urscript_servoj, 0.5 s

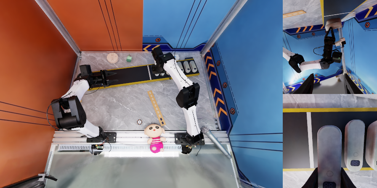R joints 26 141 136 -70 5 15, 491 -81 97, 29 4 -96, 17 -98 1, 34. L joints 12 102 64 -22 78 -112, 384 214 184, 30 -94 -18, 95 27 17, 51. Camera 5 33 853, 36 0 -93, 2 -100 0
servoj([0.4593, 2.4626, 2.3768, -1.2171, 0.0854, 0.2683]) # right
rq_move(162) # right
servoj([0.2045, 1.7785, 1.1207, -0.3849, 1.3612, -1.9505]) # left
rq_move(116) # left

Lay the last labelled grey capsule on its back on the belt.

servoj([0.4611, 2.4576, 2.4056, -1.2308, 0.0825, 0.2619]) # right
rq_move(215) # right
servoj([0.2046, 1.7855, 1.1192, -0.3824, 1.3619, -1.9578]) # left
rq_move(112) # left
